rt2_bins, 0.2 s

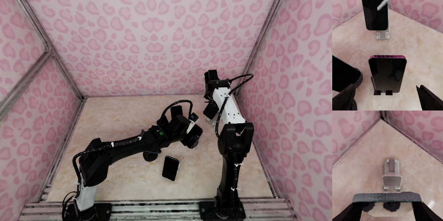R 503 -349 203, 42 -40 -81, -74 -67 -5, 72. L 323 -182 170, 50 -61 -62, -78 -63 -2, 90. Camera -120 -64 882, 64 1 -77, -1 -100 -2

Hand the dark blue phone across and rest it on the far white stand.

0 128 128 127 127 128 128 84 128 128 126 129 128 128 0
